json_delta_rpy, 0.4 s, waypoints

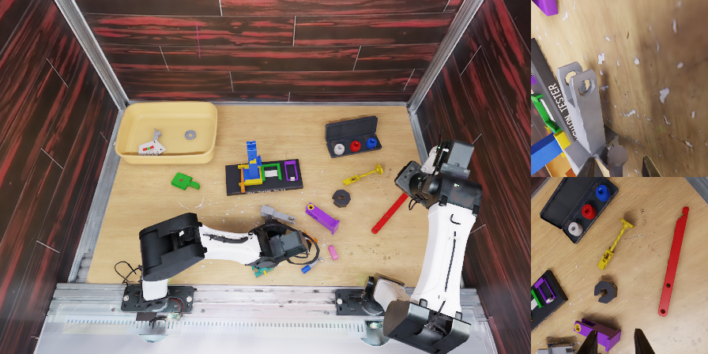R 261 -360 258, 57 1 -82, -50 -79 -36, 26. L 217 -26 33, 72 -7 -70, -67 24 -71, 33. Camera -137 -15 981, 49 2 -87, 2 -100 -1

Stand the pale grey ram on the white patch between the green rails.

{"right": {"position": {"x": -0.3, "y": 0.1, "z": -0.2}, "rotation": {"roll": 0.0, "pitch": 0.1, "yaw": 0.0}, "grip": 0.27}, "left": {"position": {"x": 4.4, "y": 0.7, "z": -3.8}, "rotation": {"roll": -0.1, "pitch": 0.2, "yaw": 0.7}, "grip": 0.36}}
